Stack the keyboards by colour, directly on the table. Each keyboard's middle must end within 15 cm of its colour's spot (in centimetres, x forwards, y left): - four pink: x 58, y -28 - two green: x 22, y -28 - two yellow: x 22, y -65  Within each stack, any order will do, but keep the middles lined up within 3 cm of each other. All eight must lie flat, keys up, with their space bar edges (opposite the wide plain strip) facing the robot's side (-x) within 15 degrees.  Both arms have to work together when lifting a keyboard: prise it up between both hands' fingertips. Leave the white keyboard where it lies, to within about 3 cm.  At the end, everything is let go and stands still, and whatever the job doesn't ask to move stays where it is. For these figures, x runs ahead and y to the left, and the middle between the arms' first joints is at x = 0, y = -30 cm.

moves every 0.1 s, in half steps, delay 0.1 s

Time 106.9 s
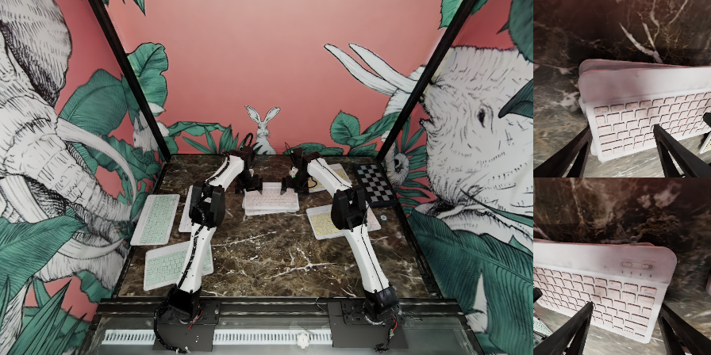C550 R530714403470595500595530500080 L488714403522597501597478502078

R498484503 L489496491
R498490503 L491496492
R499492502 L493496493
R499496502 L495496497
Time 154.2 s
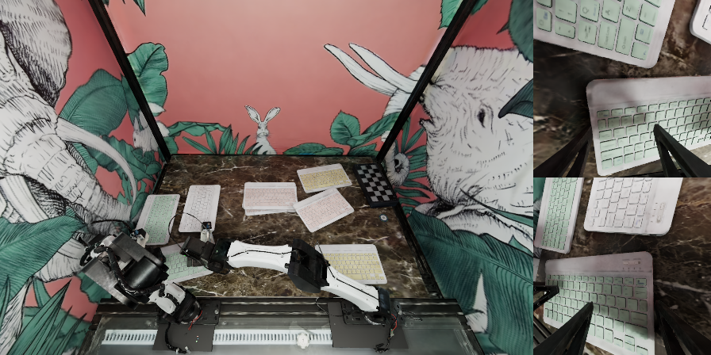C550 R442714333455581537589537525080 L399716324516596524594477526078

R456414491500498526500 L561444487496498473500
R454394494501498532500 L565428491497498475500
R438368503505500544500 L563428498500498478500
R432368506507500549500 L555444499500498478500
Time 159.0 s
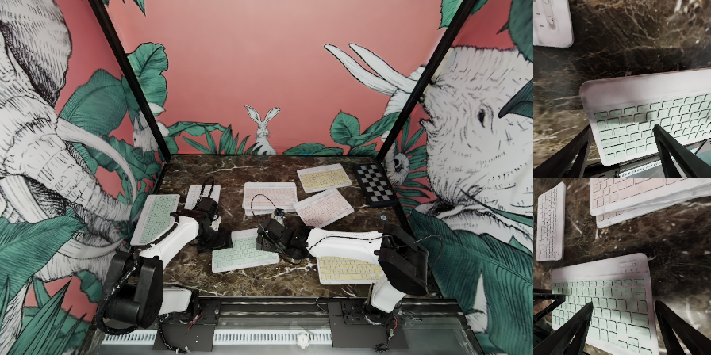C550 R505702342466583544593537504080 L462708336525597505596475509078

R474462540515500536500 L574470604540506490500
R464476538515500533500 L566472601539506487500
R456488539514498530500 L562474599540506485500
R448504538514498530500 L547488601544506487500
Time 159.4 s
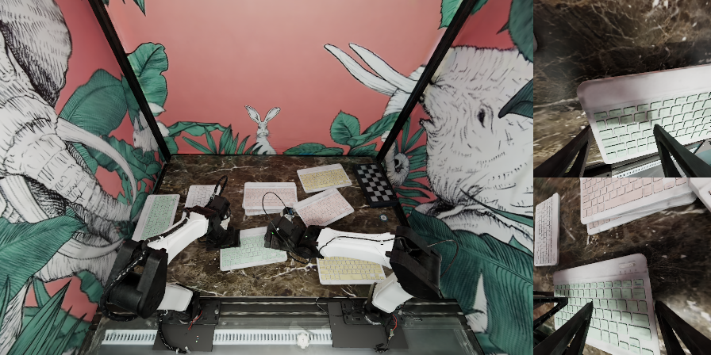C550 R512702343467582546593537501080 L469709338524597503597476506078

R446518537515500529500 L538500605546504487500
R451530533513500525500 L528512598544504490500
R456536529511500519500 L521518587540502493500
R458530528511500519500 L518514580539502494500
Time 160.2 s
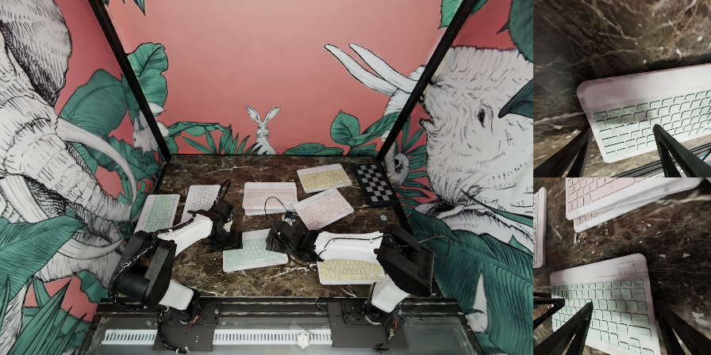C550 R513710344467582547593537500080 L470716339524597503597476505078

R488522523507502507500 L496496569532500502500
R493524522507504504500 L493496567531500503500
R499524523506504502500 L489496566530500505500
R504526524506504502500 L485496564530500505500
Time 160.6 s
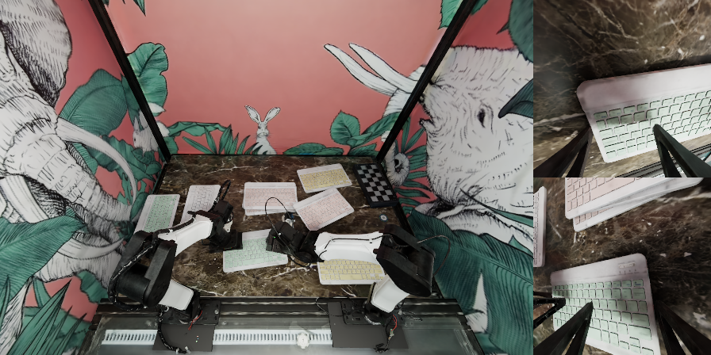C550 R513710344466582547592538500080 L470716339524597504597476505078

R505526522506504502500 L485496564529500507500
R505524525507506500500 L486496562529500507500
R504520527507506500500 L486498562529500507500
R503520528508506498500 L486498562529500507500
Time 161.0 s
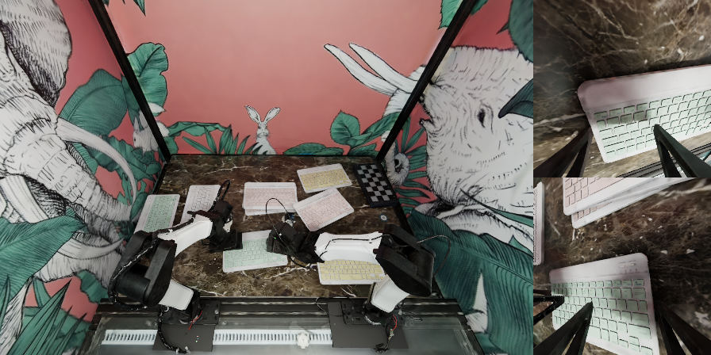C550 R513711343465582545592539501080 L470716339525597504597475504078

R503520528508506498500 L486498562529500507500
R503520528508506498500 L486498562529500507500
R503518525508506498500 L488498559529498507500
R504512519507504500500 L490498553525498506500
R509508515507504497500 L490498541520498506500
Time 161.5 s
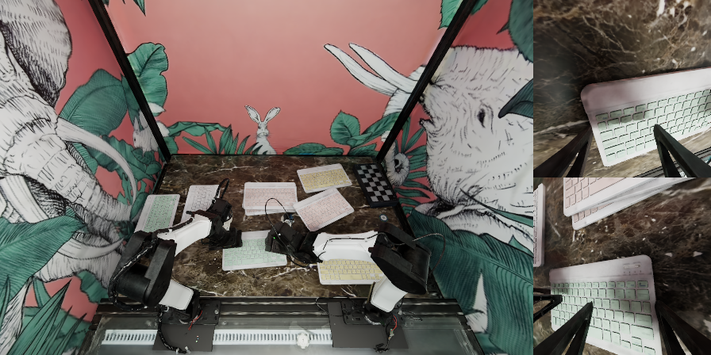C550 R512712345464581547591540501080 L470716342525596509597475502078

R515510507503504495500 L492500531513498506500
R513510501500502493500 L494500517508498505500
R511510498499502494500 L496502507
R509508496
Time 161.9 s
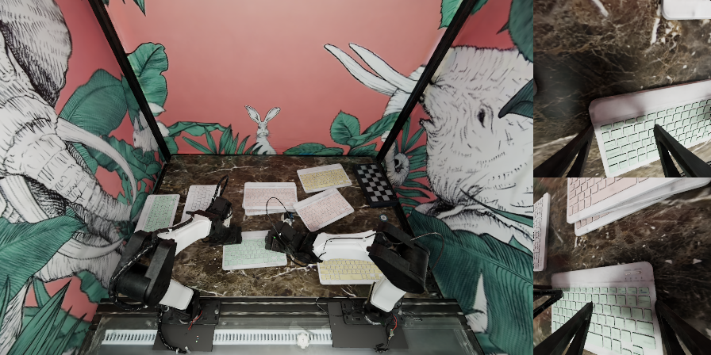C550 R512713346464579549591541501080 L469716347523596516597477501078

R509508496
R508508495 L502502494
R508508495 L502502494
R508508495 L502502494
R508508495 L502502494
R508508495 L502500494
R508508495 L500500496
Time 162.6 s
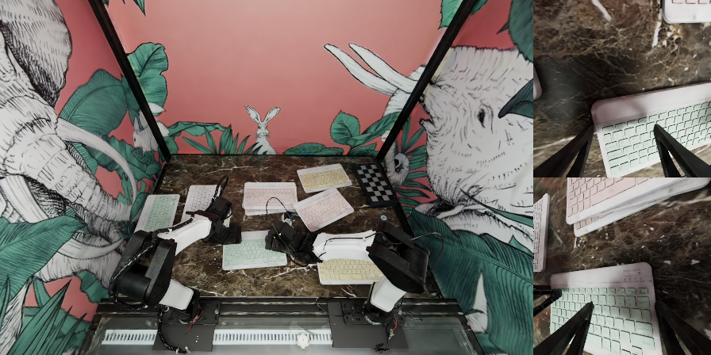C550 R513713347465579550592540501080 L468716347522596517597478501078

R503506495
R496498500
R493496500
R494496498
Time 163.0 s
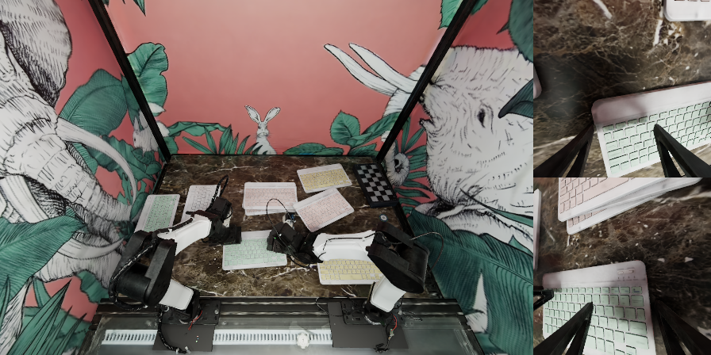C550 R514714346467581549593538500080 L468716347522596517597478501078

R493496500
R494496498
R494496498
R493496500
R494496501
R494496501
R507492497498498499500 L493492496498502499500
R518488495 L485486493
R518474495 L483474494
R518462497 L485462502
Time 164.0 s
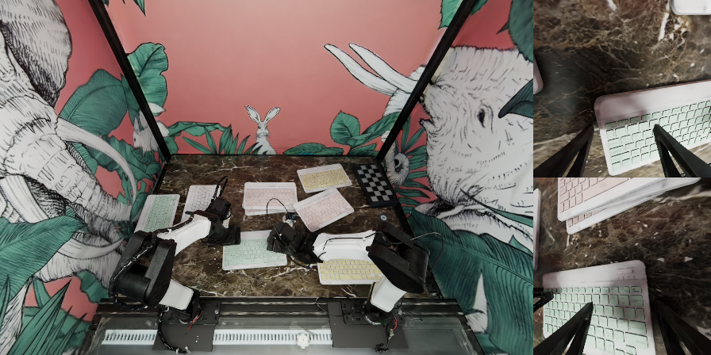C550 R515714346467581548593538499080 L467716346521597515598478502078

R512456500 L472454518503504499500
R505454503 L459446538504504500500
R498452506505498503500 L442448553506504502495
R496452510507498504500 L436458556507506504495
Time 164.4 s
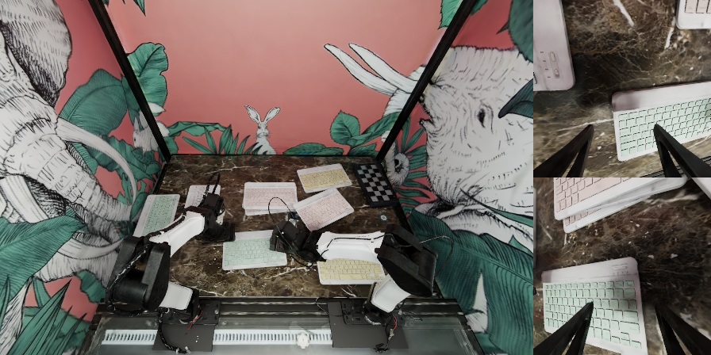C550 R517712345469583546593536498080 L461710348520597515598479505077

R496450510507498504500 L433470550502508504500
R496456510507498504500 L455482533500510504500
R495458508507498504500 L453484536501510503500
R495460508506498506500 L449484543502510504500
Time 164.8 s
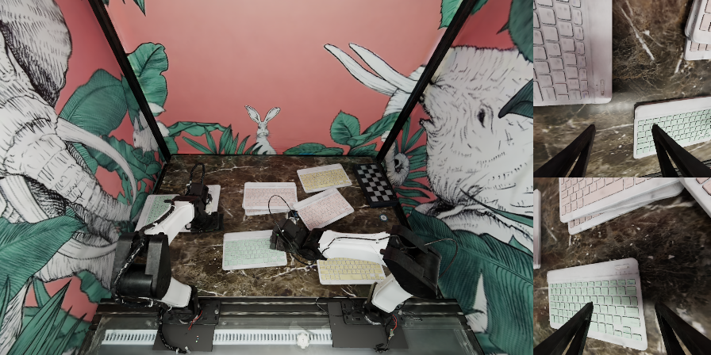C550 R517709344469583546593536499080 L451706355517597516598482506074

R494458510507498507500 L431484556504508505500
R494458510507498507500 L425486561506508506495
R492462512508498505500 L425488561506510506495
R492466512508500505500 L425490559505508508500
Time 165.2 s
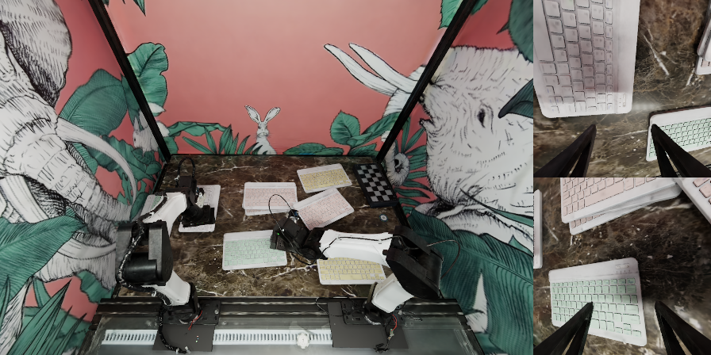C550 R517708344469583546593536499080 L441705362515597517598484506071

R492468512508500505500 L425492559505508508500
R494468510508500505500 L423492558505508508500
R494468510508500505500 L420494558504508509500
R494470510508500505500 L418496557504508509494
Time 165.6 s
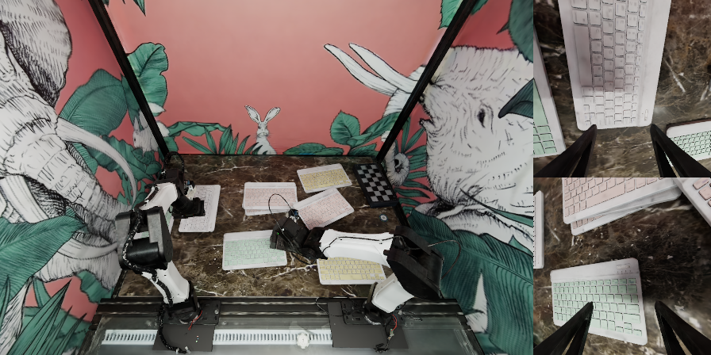C550 R517707344469583546593536499080 L429705370513598518599486506070

R496480510507500504500 L418498557504508509494
R500492507 L420500555502506508500
R501498506 L418502557502506508500
R502500504 L418504554502506508500
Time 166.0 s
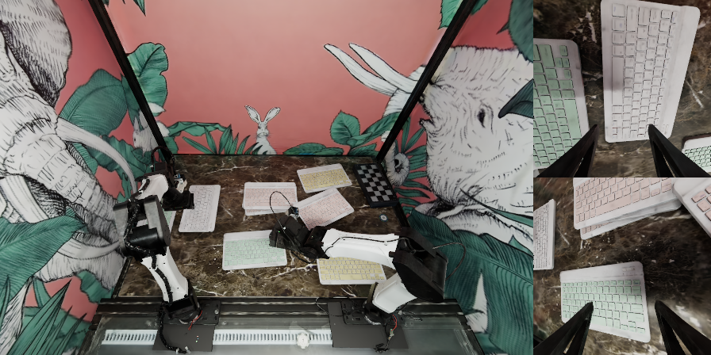C550 R516704345467581548593538500080 L417705379509598519599489506064

L418506554502506508500
L417508552502506508495
L417510552502506508495
L417512552501504510500
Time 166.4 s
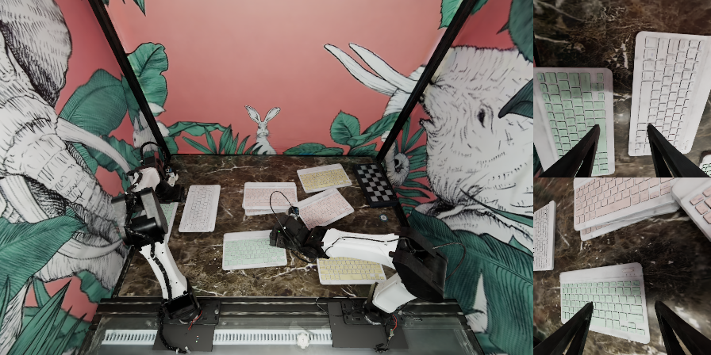C550 R516703346467581548593538500080 L404706388506598520600493506061

L442510534500504507500
L447510530498504506500
L452510526500506504500
R502504497 L445510534501504506500
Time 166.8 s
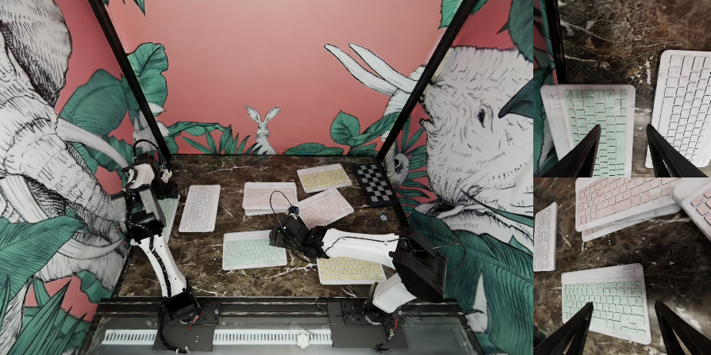C550 R516703346466580549592539500080 L396708394503598520600495506060

R502504497 L450512527
R502504497 L459512519
R501504498 L469510516
R501504498 L473510513
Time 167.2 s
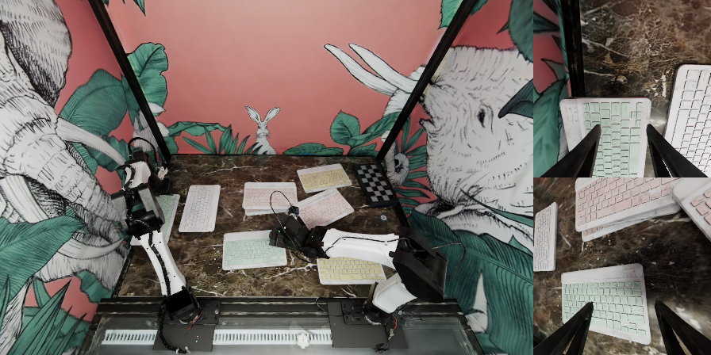C550 R516703346466581549592538500080 L389709398502598521600497506060

L474510512500504504500
L474512512
L474512512
L470510514
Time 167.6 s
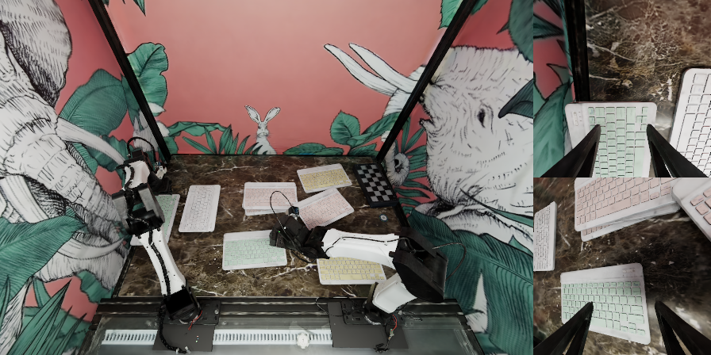C550 R516703346466581549592538500080 L387710400501598521600498505060

L472510511
L479508508
L483508504
L488506504
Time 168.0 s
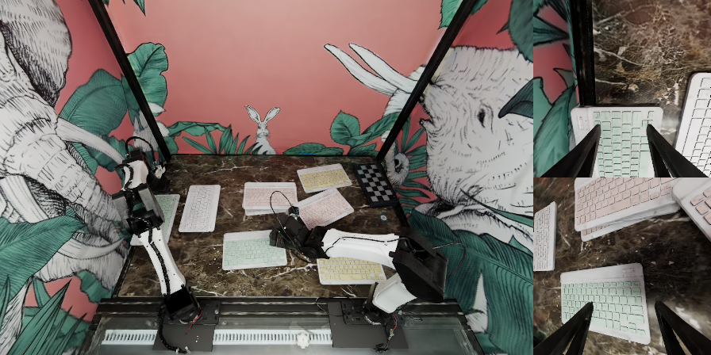C550 R516703346466581549592538500080 L385711401501598521600498505060

L488506504
L488506504
L488506504
L488506504
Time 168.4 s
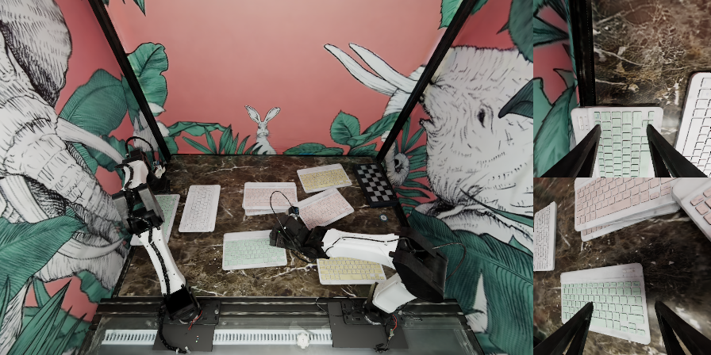C550 R516703346466581549592538500080 L385711401501598521600498505060

L492504502
L494502501
hold
hold
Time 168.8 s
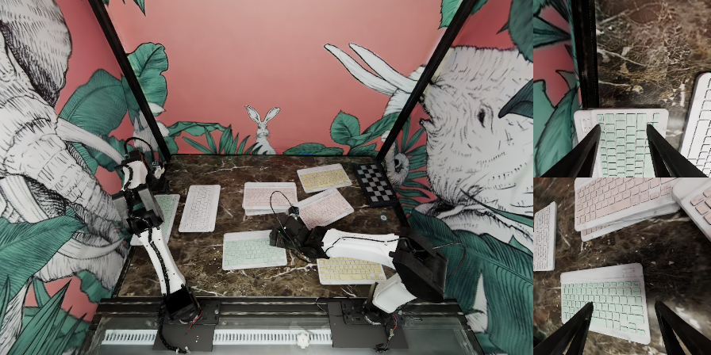C550 R516703346466581549592538500080 L383711401500598521600499504060

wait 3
L503504502498498499500
L506506506497498498500
L507506512
L506506516
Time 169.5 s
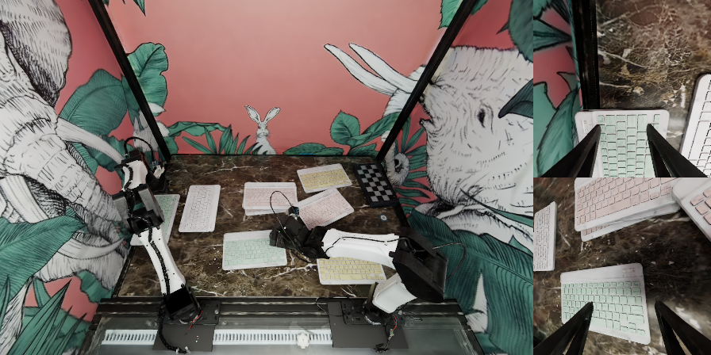C550 R516703346466581549592538500080 L383712402500598521600499504060

L509504515
L508504517
L511504516
L513506517
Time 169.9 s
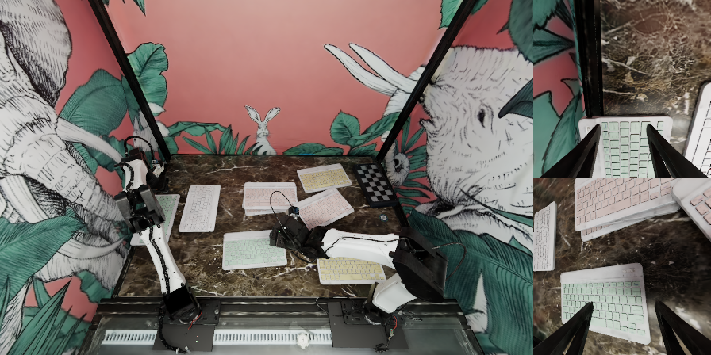C550 R516703346466581549592538500080 L382712405500598521600499504060

L513504525498498499500
L508502531502498501500
L506510528503498502500
L506518516503498502500
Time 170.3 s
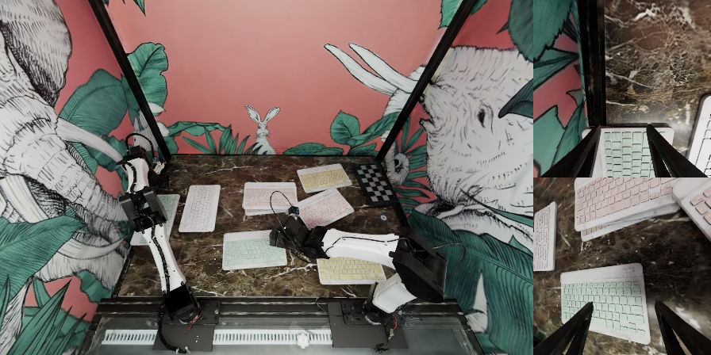C550 R516703346466581549592538500080 L381713409499597522600500504060

L508526505
L511530502501498498500
L511518502
L506500509
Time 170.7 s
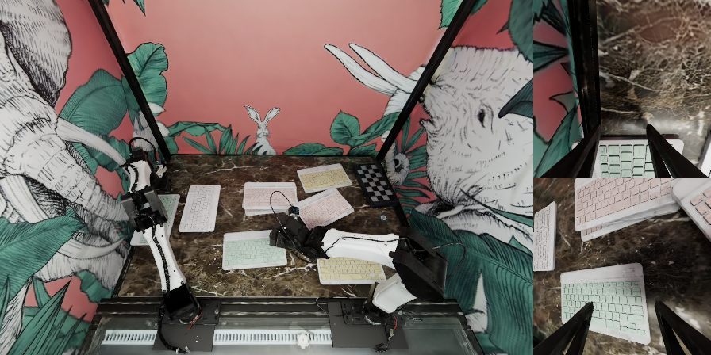C550 R516703346466581549592538500080 L381718409500598520600499504060

L508496505504498500500
L511502502
L513506499501498498500
L512508496
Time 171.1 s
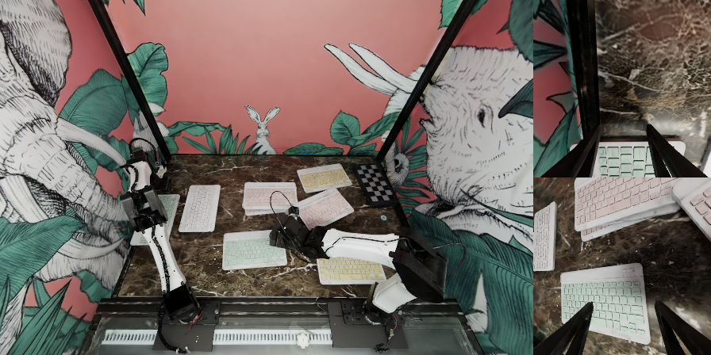C550 R516703346466581549592538500080 L381719409500598521600500504060

L512508496
L514508497
L515508498
L514508497
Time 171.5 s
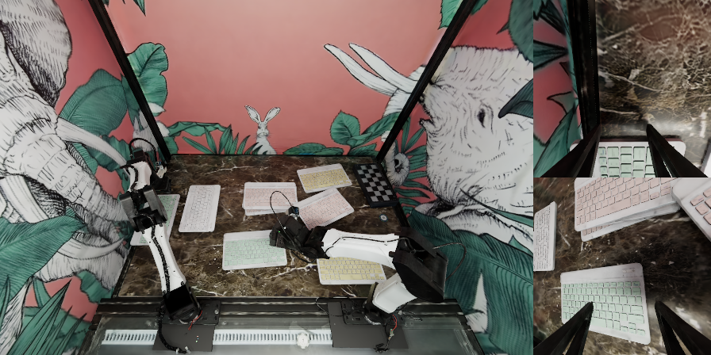C550 R516703346466581549592538500080 L381719409499598521600500504060

L511508498
L509508496
L509508496
L509506496
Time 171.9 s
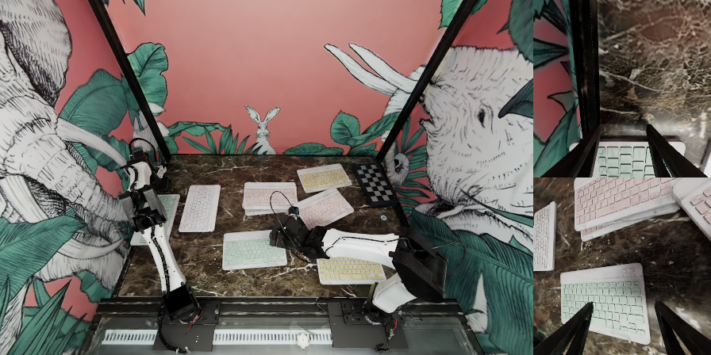C550 R516703346467581549592538500080 L381719409499598522600500505060

L509506496
L509506496
L509506496
L509506496
L509508496
L509506496
L509506496
L508504491
L508500484
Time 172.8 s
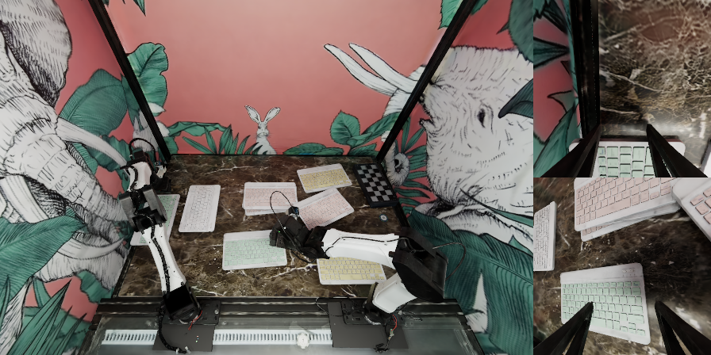C550 R516703346467581549592538500080 L381719409499597522600500506060

L506496475
L505494470498504499500
L501490461
L500486455499506502500
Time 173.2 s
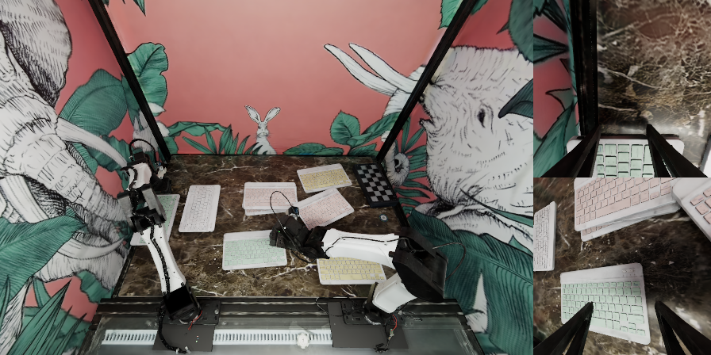C550 R516703346467581549592538500080 L382719407498597524600500506060

L499484450497508501500
L496484443497506501500
L492484442497506501500
L490484441
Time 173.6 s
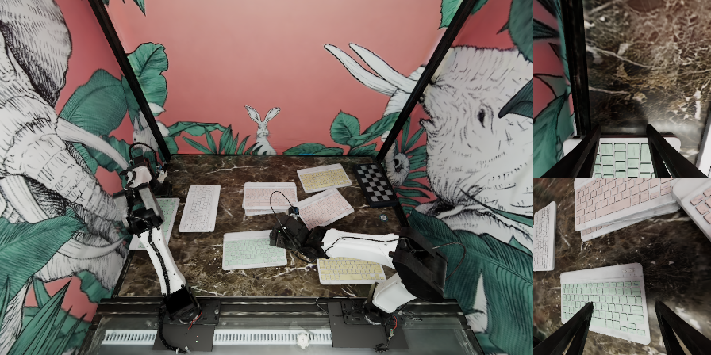C550 R516703346467581549592538500080 L384719401499597524600500503060

L489486443
L491486444496504502500
L491486444496504502500
L491486444496504502500
